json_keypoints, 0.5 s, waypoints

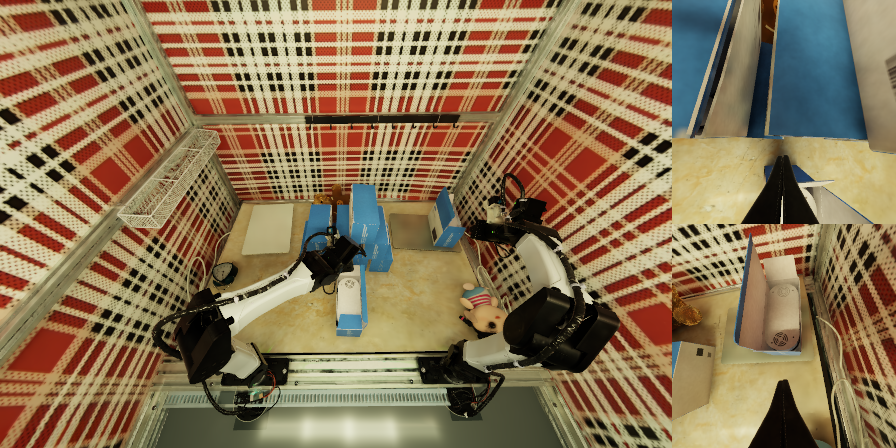R 399 -445 211, 67 2 -74, -12 -98 -14, 0. L 315 38 163, 64 -18 -75, 0 -97 23, 0. Camera -50 53 799, 63 0 -77, -1 -100 -1
{"right": {"points": [318.3, -447.3, 299.7, 400.5, -435.0, 212.6, 398.1, -454.6, 209.8]}, "left": {"points": [238.3, 59.1, 253.1, 314.5, 27.9, 165.2, 314.5, 47.3, 160.6]}}

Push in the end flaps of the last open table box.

{"right": {"points": [318.5, -447.4, 299.7, 400.5, -435.0, 212.4, 398.1, -454.6, 209.7]}, "left": {"points": [211.8, 55.7, 239.6, 290.7, 21.4, 155.4, 290.5, 40.5, 149.8]}}
